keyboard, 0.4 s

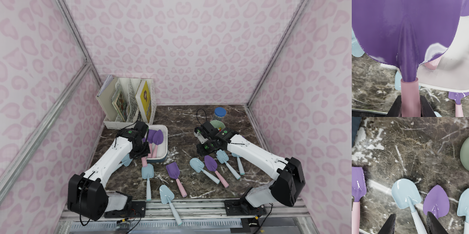R 149 745 374, -21 95 23, 89 9 45, 35. L -174 759 352, 5 99 12, 96 -8 28, 22. Camera 894, 1 77 64, 100 -1 0

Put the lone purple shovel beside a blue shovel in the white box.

R> d29 f10 s13 i1 q2 L> d31 f1 w34 i1 e5 l2 x22
